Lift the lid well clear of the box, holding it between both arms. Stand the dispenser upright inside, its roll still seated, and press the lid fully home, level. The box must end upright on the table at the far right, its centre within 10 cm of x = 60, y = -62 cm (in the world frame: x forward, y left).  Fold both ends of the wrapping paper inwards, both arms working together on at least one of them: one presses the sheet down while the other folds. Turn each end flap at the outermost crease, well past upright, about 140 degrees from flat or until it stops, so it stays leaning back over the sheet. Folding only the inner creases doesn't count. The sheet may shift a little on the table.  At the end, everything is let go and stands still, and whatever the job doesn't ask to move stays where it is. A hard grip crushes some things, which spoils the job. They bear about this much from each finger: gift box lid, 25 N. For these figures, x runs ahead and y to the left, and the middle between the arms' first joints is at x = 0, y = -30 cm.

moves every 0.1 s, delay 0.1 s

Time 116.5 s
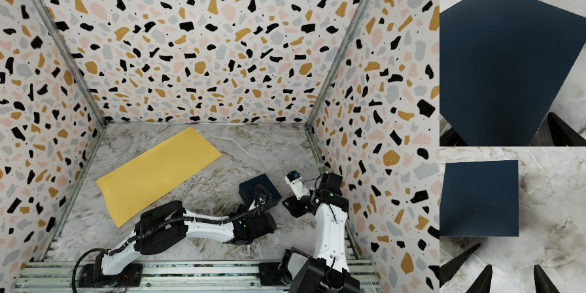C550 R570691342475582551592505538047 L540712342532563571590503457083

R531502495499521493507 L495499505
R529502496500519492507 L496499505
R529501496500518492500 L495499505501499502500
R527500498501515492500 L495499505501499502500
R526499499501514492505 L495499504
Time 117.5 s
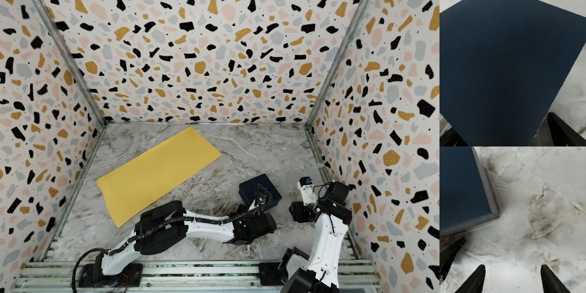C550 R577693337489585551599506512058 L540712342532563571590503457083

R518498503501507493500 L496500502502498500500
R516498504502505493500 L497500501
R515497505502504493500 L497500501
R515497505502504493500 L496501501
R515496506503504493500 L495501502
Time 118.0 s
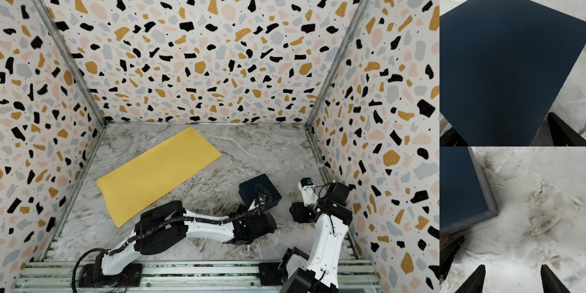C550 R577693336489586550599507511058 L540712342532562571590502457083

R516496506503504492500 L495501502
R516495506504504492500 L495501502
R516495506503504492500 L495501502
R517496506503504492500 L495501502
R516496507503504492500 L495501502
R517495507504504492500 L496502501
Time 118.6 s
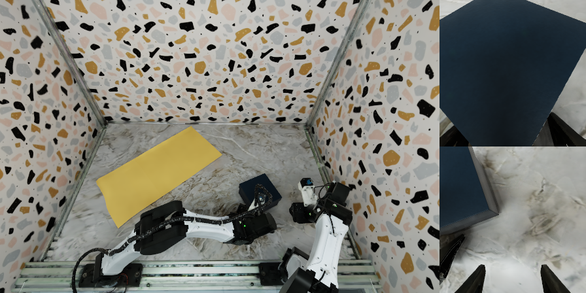C550 R577693336489586550599507510058 L539712343531562572591503458083

R517495507504504492500 L497502500
R517495507504504492500
R516495507504504492500
R516495507504504492500 L498501500
R516495507504504492500
R517496507503504492500
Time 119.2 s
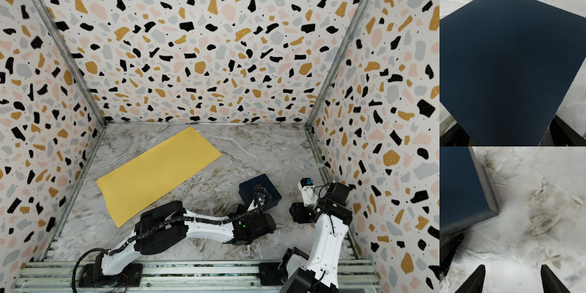C550 R577693336489586550599507510058 L539713343530562573591504459083

R517496507503504492500
R517495507504504492500
R517495507504504492500
R516495507504504492500
R516495507504504492500
R516495507504504492500
R517495507503504492500
R517496507503504492500
R517495507504504492500
R517495507504504492500
R517495507504504492500
R516495507504504492500 L503497506500499497500
R516495507504504492500 L506494511501499495500
R516495507504504492500 L507494513501499495500
R516495507503504492500 L507495514501500496500
R517495507503504492500 L506497515
R516496507503503493500 L508498513
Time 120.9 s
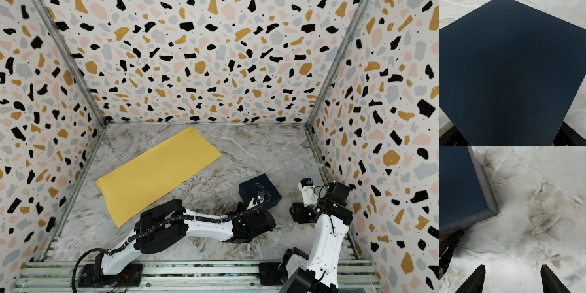C550 R577693335490586549599506510058 L539711346532560574592501460083

R515495507504503493500 L507499514501504499500
R514494508504503493500 L505499517501506499500
R514494508504503493500 L504494523502509498500
R514495508504503493500 L504490529503511497500
R515494508504503493500 L503496535503514498500
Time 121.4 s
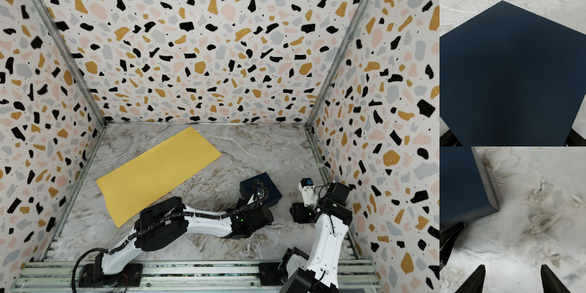C550 R577693335490586549599506510058 L540712350536558573589501455083

R515495508504503493500 L503501540503516499500
R514495508504503493500 L506497546504518498500
R514494508504503493500 L509493549506520496500
R514494507504503493500 L511494540506517496500
R514495507504503493500 L512496539506516496500
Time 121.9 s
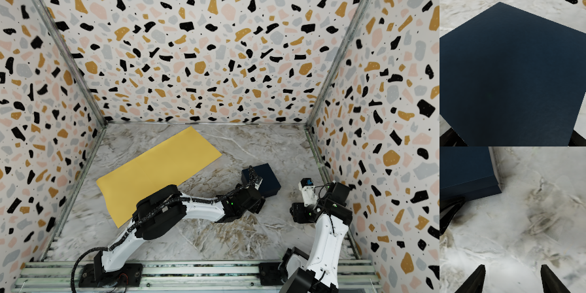C550 R577693335490586549599506510058 L540711366550555567580499441084

R514495507504503493500 L514497540506515496500
R514495507504503493500 L514497538506514496500
R514495507504503493500 L512496543506511495500
R514496507504503493500 L510495546507508495500
R514496507503503493500 L510495545507506495500
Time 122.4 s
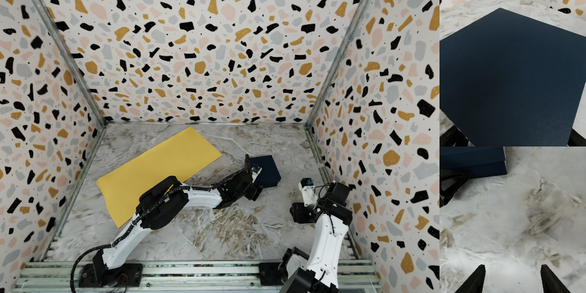C550 R577693335490586549599506510058 L543712380559551563573500431084

R514496507503503494500 L507496547506505496500
R514496507503503494500 L505498549505504496500
R514495507504503493500 L504500545504503497500
R514495508504503493500 L502500547505502497500
R514495507504503493500 L501501544505502498500
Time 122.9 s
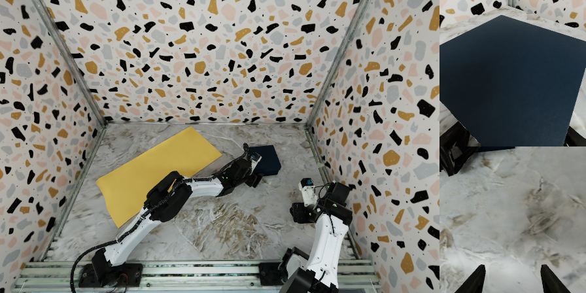C550 R577693335490586549599506509058 L546712396564544564571499430084

R514496507504503494500 L501501542505502498500
R514495507504503493500 L499503532503501499500
R513496507504503494500 L498504527
R513496507504502494500 L498503524502501500500
R513496507503502494500 L498503524
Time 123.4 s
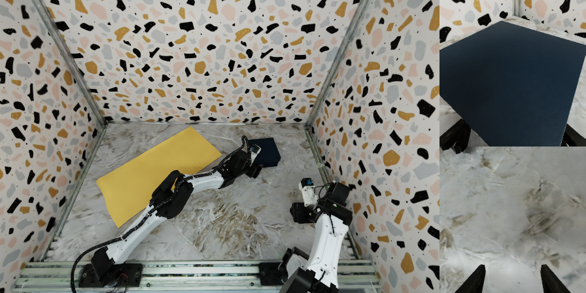C550 R577693335490586549599506509058 L548711407565540565571500429084

R513496507504503494500 L496503523
R513495508504503494500 L495503521
R513495508504503493500 L495503520
R513496507504502494500 L495503519
R514495507504503493500 L495504519501501500500
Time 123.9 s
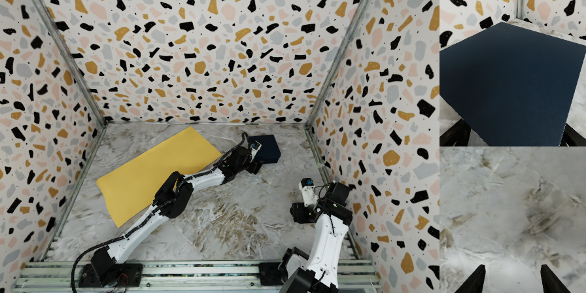C550 R578693335490586549599506509058 L548711412566539565570500429085

R514496507504502494500 L494504518
R513496507504502494500 L494504515
R513496507504502494500 L493504512
R512495508504502493500 L493504510
R512495508504502493500 L493504510
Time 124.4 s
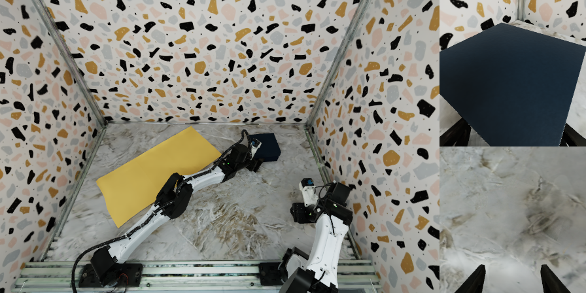C550 R578693335490586549599506509058 L549711414566539564570500428085

R513495508504502494500 L493504510
R513496507504502494500 L493504510
R513495507504502494500 L493504510
R512495508504502493500 L493504510
R512495508504502493500 L493504510
R513495508504502494500 L493504510
R513495507504502494500 L494504509
R513495507504502494500 L494504507
R512495508504502493500 L495503505
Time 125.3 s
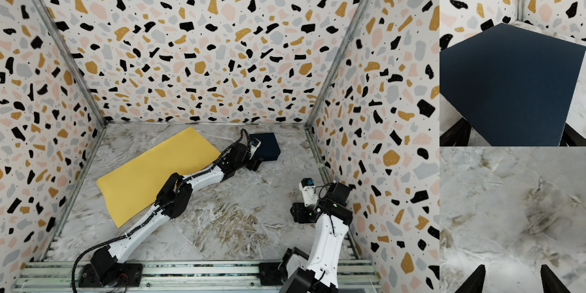C550 R578693335490586549599506509058 L548711416567538564569500427085

R512495508504502493500 L496503504
R513495508504502493500 L496503503
R513495507504502494500 L496503503
R513496507504502494500 L496503503
R513495507504502494500 L496503503
R512495508504502493500 L496503503
R512495508504502493500 L496503503
R512495508504502494500 L496503503
R513496507504502494500 L496503503
R513496507504502494500 L496503503
R513495508504502493500 L497503502
R512495508504502494500 L499504500
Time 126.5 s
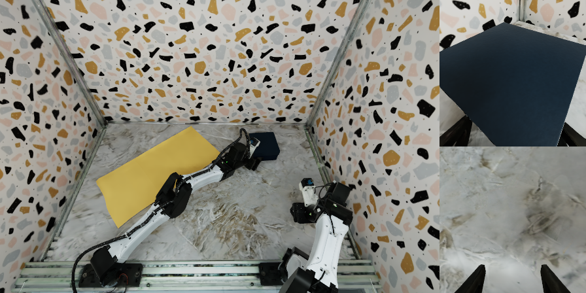C550 R578693335490586549599506509058 L547711417567538564569500428085

R512495508504502494500 L501503498
R513495507504502493500 L502503497
R513495507504502493500 L502503497
R507494520505501493500 L494493492501499499500
R500493532506499493500 L487484486501498499500
R496491542508498492500 L481469481502497498500
